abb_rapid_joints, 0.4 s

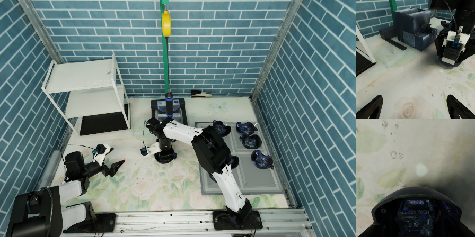R joints 44 128 99 -59 -4 -60, 302 6 29, -3 7 -100, 97 24 -1, 76. L joints 13 69 7 32 55 25, 267 225 102, 67 -68 -29, -71 -70 1, 89. Camera -148 -47 896, 62 -2 -78, -2 -100 1
T_ROB_R: MoveAbsJ [44.5,127.8,98.7,-59.1,-3.5,-59.7], vmax, fine, tool0;
T_ROB_R: g_MoveTo 75.9;
T_ROB_L: MoveAbsJ [13.1,68.9,7.0,32.0,54.8,24.7], vmax, fine, tool0;
T_ROB_L: g_MoveTo 89.4;

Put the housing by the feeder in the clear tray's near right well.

T_ROB_R: MoveAbsJ [43.5,123.2,100.3,-64.9,-3.7,-58.9], vmax, fine, tool0;
T_ROB_R: g_MoveTo 64.4;
T_ROB_L: g_MoveTo 90.1;
